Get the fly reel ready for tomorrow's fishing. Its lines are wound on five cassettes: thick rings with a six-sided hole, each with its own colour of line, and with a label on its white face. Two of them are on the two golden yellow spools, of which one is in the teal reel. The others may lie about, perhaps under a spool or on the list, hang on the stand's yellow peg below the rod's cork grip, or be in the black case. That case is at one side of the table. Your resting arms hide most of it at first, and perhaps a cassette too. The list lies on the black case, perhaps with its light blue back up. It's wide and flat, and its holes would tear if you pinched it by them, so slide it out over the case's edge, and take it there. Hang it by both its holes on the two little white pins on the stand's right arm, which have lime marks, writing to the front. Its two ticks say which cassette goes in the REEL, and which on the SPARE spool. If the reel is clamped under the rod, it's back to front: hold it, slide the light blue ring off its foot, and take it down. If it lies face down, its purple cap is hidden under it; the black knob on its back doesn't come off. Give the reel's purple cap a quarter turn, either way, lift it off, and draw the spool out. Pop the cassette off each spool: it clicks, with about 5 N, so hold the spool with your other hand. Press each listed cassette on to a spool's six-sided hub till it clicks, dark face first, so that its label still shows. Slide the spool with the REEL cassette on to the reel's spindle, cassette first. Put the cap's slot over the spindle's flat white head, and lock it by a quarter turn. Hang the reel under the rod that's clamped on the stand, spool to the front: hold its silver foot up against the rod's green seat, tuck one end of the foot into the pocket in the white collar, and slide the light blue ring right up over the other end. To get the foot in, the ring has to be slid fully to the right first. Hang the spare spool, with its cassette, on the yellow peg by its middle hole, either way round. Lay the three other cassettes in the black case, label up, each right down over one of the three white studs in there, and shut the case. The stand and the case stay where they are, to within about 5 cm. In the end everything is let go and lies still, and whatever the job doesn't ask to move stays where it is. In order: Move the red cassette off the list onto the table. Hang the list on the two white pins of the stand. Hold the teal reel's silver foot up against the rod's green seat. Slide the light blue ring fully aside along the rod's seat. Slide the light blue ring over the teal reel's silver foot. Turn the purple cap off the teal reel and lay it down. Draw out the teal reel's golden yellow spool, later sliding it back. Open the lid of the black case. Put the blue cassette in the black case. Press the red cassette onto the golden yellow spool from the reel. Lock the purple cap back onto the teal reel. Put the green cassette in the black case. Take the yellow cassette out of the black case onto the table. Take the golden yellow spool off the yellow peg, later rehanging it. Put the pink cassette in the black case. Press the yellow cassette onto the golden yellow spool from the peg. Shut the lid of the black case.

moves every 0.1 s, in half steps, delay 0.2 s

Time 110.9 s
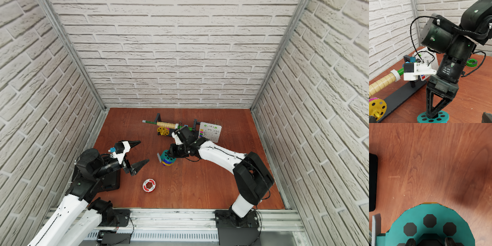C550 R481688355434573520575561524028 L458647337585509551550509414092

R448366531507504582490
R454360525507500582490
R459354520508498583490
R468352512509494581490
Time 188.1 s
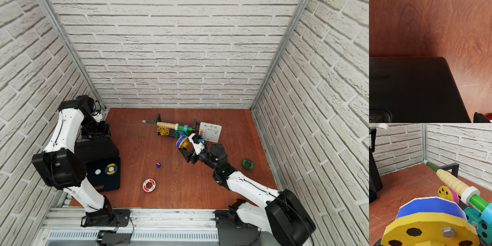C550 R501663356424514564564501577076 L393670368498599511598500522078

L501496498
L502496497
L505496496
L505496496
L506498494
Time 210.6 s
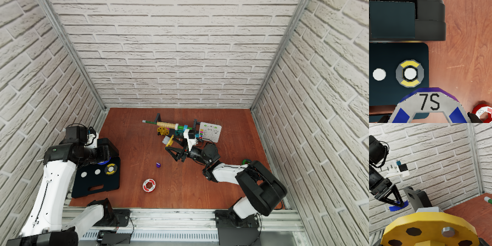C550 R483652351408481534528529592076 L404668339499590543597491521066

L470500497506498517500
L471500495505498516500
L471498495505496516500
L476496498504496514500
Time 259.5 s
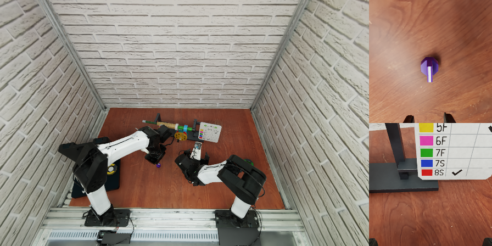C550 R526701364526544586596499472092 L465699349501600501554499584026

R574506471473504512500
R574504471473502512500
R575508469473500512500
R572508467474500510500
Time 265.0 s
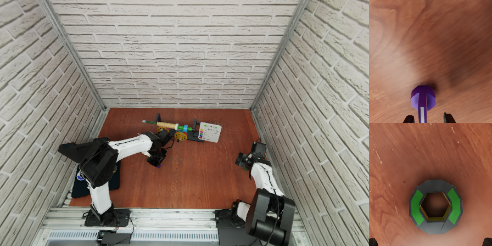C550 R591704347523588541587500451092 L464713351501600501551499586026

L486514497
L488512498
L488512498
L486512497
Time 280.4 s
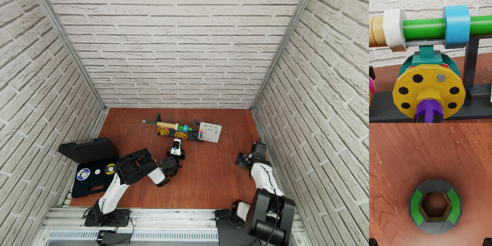C550 R591704347523588541587500451092 L494693379520497598597512480007

L500500500524494624500
L498500499526494629500
L498502499525494631500
L498502499527494632500
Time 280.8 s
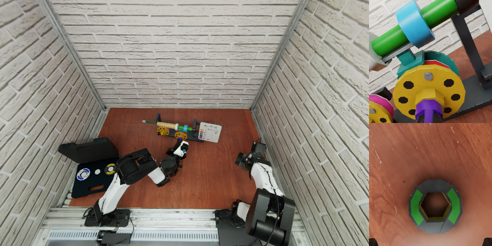C550 R591704347523588541587500451092 L494693379521497598577562486007

L497502498527494632500
L497502498522494616500
L497500498518494598500
L497500498512496564500
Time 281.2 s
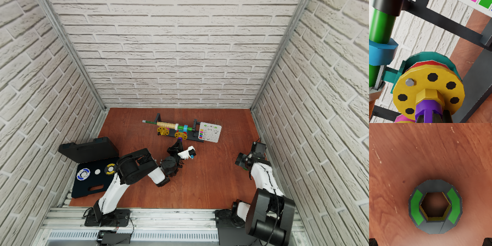C550 R591704347523588541587500451092 L494693379521497598528596497007

L497498498508496539500
L497498498504498521500
L497498498503498511500
L497498498502498505500
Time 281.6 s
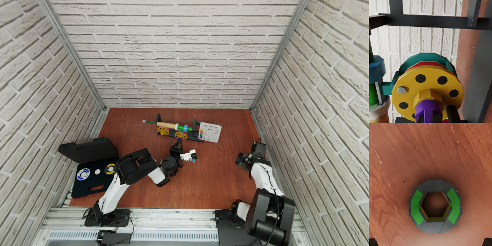C550 R591704347523588541587500451092 L495693379521498598503600502007

L497498498
L497498498
hold
hold
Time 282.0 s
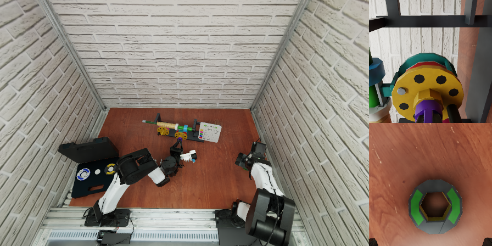C550 R591704347523588541587500451092 L495693379521498598500600502007

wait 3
R507506513503496499500
R514510524507492499500
R519528531505490498500
R522540531503490499500
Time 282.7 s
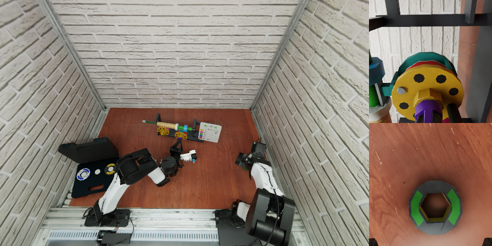C550 R591704348524588542587500451092 L494693379521498598500600502007

R516534525503490499500
R512528520503492499500
R510522519503494499500
R506520515
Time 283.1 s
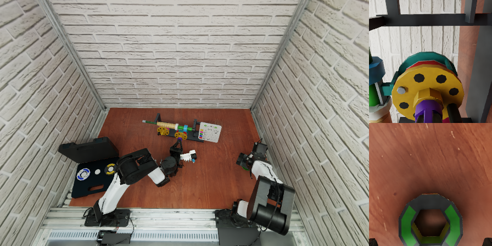C550 R595710350523588542588500453092 L494693379521497598500600503007

R505522512
R503520511
R501520510
R501522507
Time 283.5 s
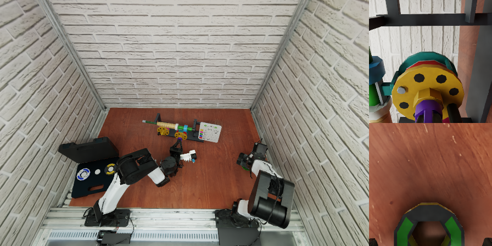C550 R596712352523587543588500453092 L494693379521497598500600503007

R500524504498496503500
R498524503495496504500
R499522502495496504500
R498516503
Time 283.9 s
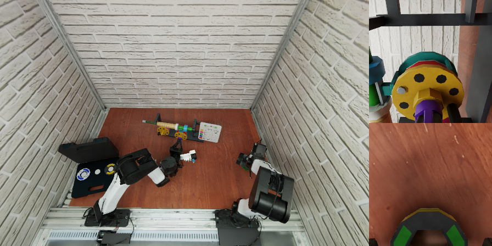C550 R596715353522588542588500453092 L494693379521497598500600503007

R500508504
R498506503
R498506503
R498506503
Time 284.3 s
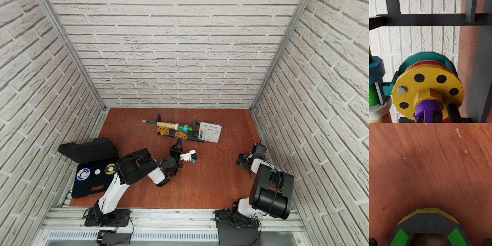C550 R596716353522589541588500453092 L494693379521497598500600503007

R498506503
R499504502
hold
hold
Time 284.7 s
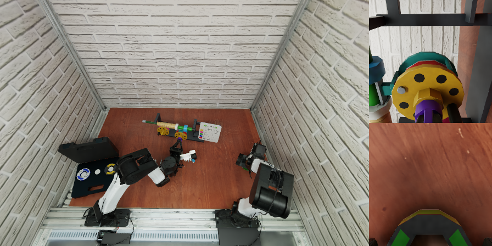C550 R596717353521589541589500454092 L494693379521497598500600503007

hold
R501498503501500498494
R501498503501502498494
R501498503501502498488
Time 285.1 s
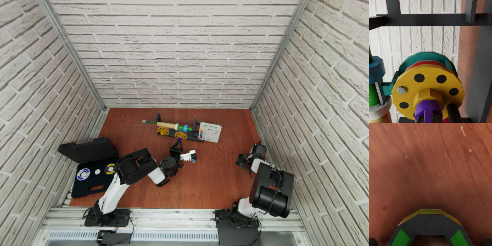C550 R596717353520589541589500455091 L494693379521497598500600503007

R500500500500502500488
R500500500500502500488
R500500500500502500488
R500500500500502500488
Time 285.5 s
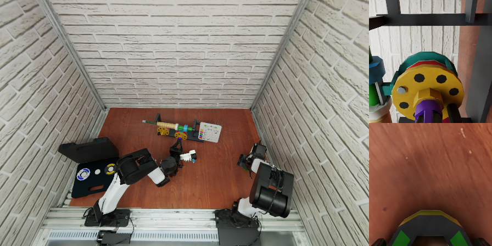C550 R596717353520589541589500455074 L494693379521497598500600503007

R501500498500502500488
R503500499500502500488
R501500498500500500494
R500500500500500500494
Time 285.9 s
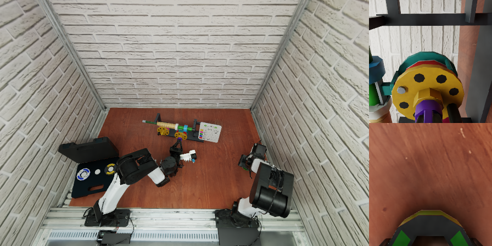C550 R596717353521589541589501455066 L494693379521497598500600503007

R500500500500500500494
R500500500500500500504
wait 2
R497496494497500501500 L500500500500500500520
R493494487494500503500 L500500500500500500520
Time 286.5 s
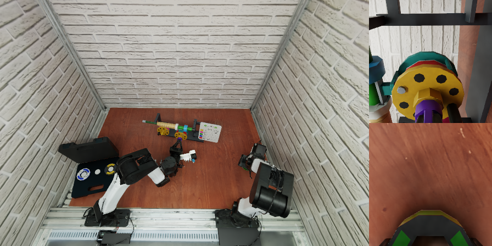C550 R596717353521589541589501454066 L494693379521497598500600503007

R490476481491500504500 L502498501500500500513
R488458477489500508500 L503494502
R476432482495498513500 L502494492
R465414492501496519500 L501496482499502497500
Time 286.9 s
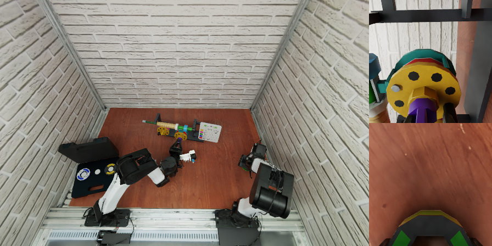C550 R595716351519590538589500454066 L493694379519499598499600502025

R464432494501496519500 L499496481
R445444492502494529500 L498496471496502495500
R428454489504492537500 L502496460491504495500
R427456491506492538500 L501500457491506495500
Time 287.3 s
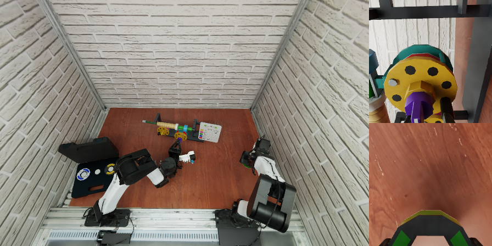C550 R592704352514590540589507455066 L492695377519500598499600500025

R418442499511490541500 L501492453485514489500
R410436504512488544500 L500490452478522483500
R423446502511488538500 L501490462479520484500
R419446500512488539500 L510480466479526477500
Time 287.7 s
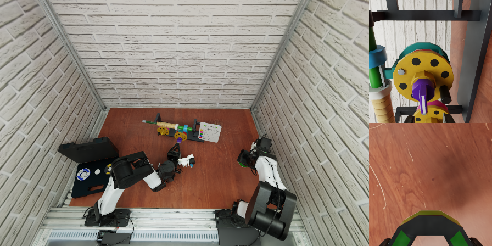C550 R583699351497590543587523457066 L490694370522506597501600493025

R414444497512488544500 L514484471475530475500
R423448498511488538500 L510496474478528483500
R419440500512488539500 L511488476478528478500
R415436500513488542500 L507486479474530476500
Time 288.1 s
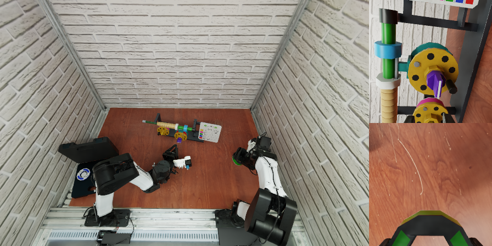C550 R573693351480586547583540462066 L490687364534511593513598484025

R425444499512488536500 L503496483478526483500
R422436500514488540500 L504486481475528479500
R417432501514488545500 L506486478474530476500
R427438500513488537500 L505496480478526483500
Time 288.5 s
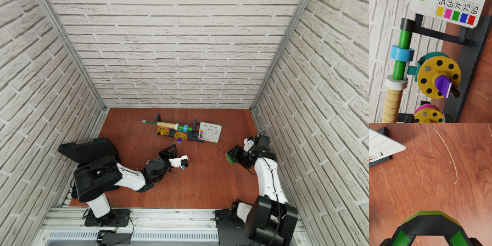C550 R564688351466580550577554466066 L489682362545514588523594474025

R421432501516488541500 L503488479477528480500
R418428502517488544500 L505486475473530478500
R429436504515490538500 L503492479476526482500
R426432502517488539500 L505484475477528480500
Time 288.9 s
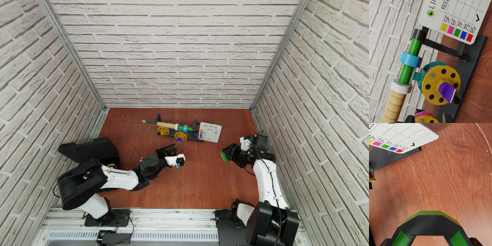C550 R554681351451571551568568471066 L488678360556517581529587462025

R421432501517488544500 L506486473473532478500
R429440499515488538500 L504494477478528483500
R428440498516488541500 L503484474477528480500
R425436499517488544500 L505484471476532477500
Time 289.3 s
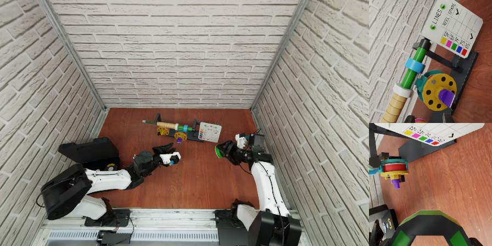C550 R544674352439558554556580478066 L487672358566516573536579451025

R433442497516488537500 L503488474477528480500
R430432497517488539500 L501482473478530478500
R429424499520488541500 L503480470476532477500
R436432496520488539500 L503484474479528481500
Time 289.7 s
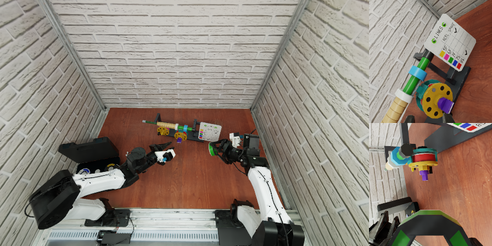C550 R535668353429545554543589482066 L486667356575513565539570440025

R432426494521486540500 L502478471478530478500
R432418494524488543500 L503474470476532477500
R438424492522488538500 L500476475480528479500
R437418490526488540500 L501470473479530477500
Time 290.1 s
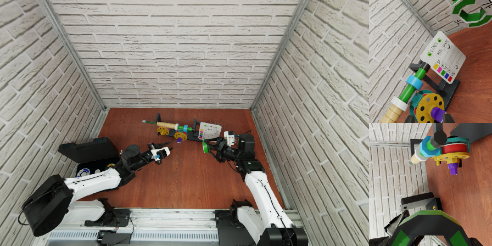C550 R525662353420529553527596488066 L484663353583510555539559430025

R437410490528490544500 L501464470478532474500
R448420491527492538500 L500466475482528479500
R445420492525492542500 L499454474482530474500
R440414492526494547500 L498444471483534470500
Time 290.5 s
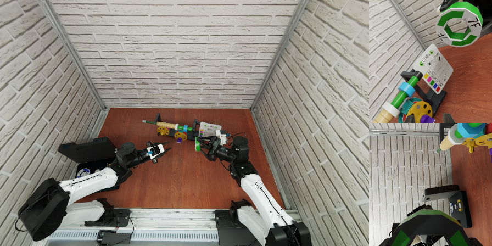C550 R514654350413510547509599495066 L483660351589506545538546419025

R426418484524490550500 L494438474481534464500
R429424483523490549500 L492436473483534465500
R456428489521496540500 L498448476490528474500
R468436491520498534500 L498462478491526479500
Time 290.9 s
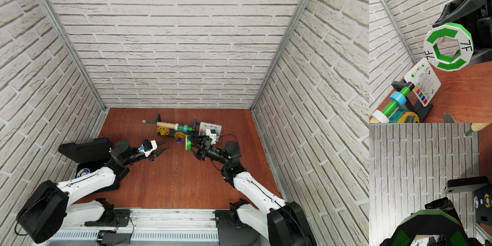C550 R501649349409492541491600498066 L481653348594497534534531411025

R474444490518498529500 L500472484491522483500
R469458490514496524500 L499478490490518485500
R472466489512496520500 L498484492491516488500
R480462491513498519500 L498488495494514490500
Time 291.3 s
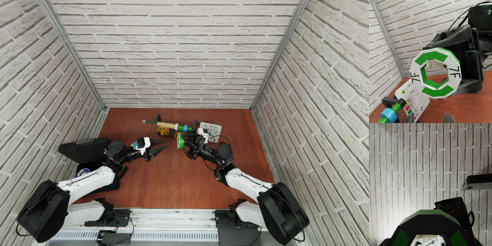C550 R495646349410481538479598499066 L480648346596488526528523407025

R484460491513500517500 L499492497495510493500
R492460493513500514500 L497492496493512492500
R498460495514500512500 L496490495492514491500
R502462497513502510500 L495490497488514489500
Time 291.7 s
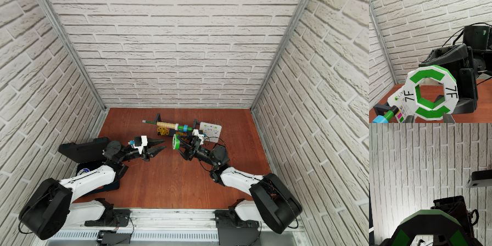C550 R491647348410478537475597498066 L480645344596484521524518405025

R502464497514502508500 L496490495488516489500
R500466496512502507500 L497494496492512491500
R500466496512502507500 L498498499496508495500
R500470496512500507500
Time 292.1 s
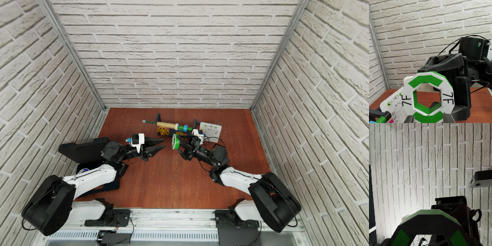C550 R491646348410476537474596499066 L479643344596479517519511402025

R500478496509500505500 L499506502
R502488497506500501500 L500508504
L500510504
L502510505
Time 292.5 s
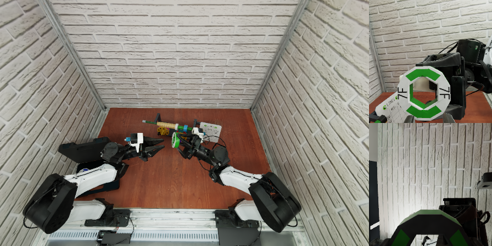C550 R491642348411471536471596503066 L479642343596478515518510402025

L502508505
hold
hold
hold
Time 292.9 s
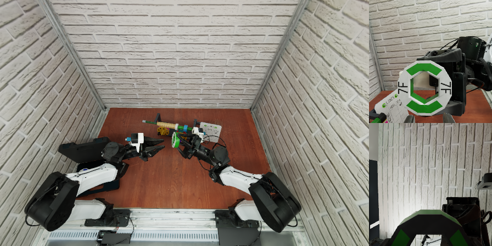C550 R491642348411471536471596504066 L479643344597479515517509402025

hold
R497504501
R497504501
hold
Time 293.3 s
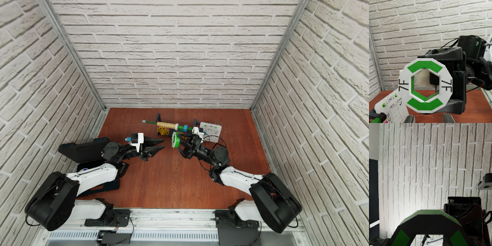C550 R492641348411471536471596505066 L479643344597479515517510402025

hold
hold
hold
L500498500503500499540
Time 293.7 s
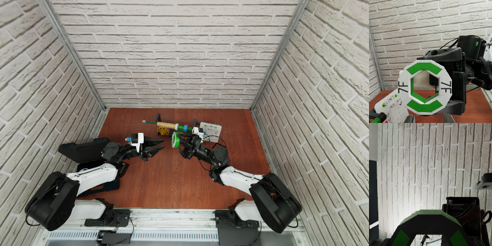C550 R491642348411472536471596504066 L479643344597479515517509402025

L500498500503500499540
L500498500503500499540
L500496500501500498525
L500496500500500500516
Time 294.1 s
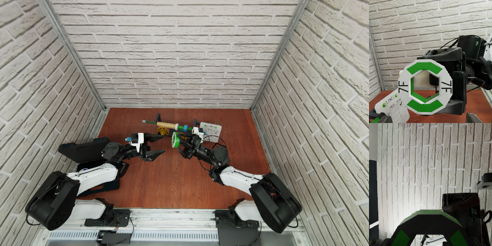C550 R491642348411472536471596504066 L479643344597479515517510402074

hold
hold
hold
hold
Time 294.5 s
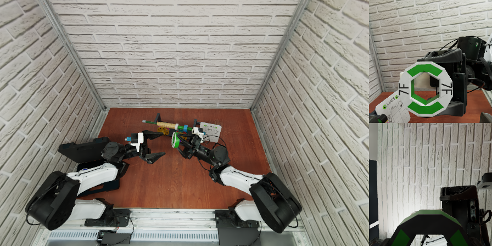C550 R491642348411472536471596504066 L479643344597478514517511402089

hold
hold
L510494503499502497500
L519490506500506496500
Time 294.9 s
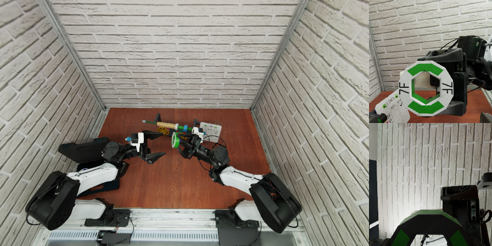C550 R491642348411472536471596504066 L479643344597479515517510402089

L534488512498508495500
L543494517496510495500
L536496509493508496500
L531496506496504495500
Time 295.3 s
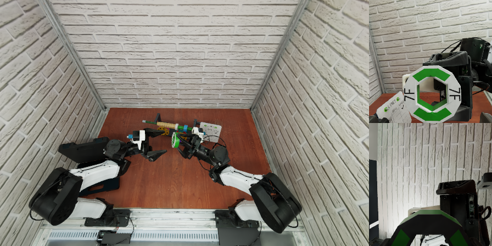C550 R491642348411472536471596504066 L482642346597478512515510402089

L528496504
L525498505
L522498506
L520498505
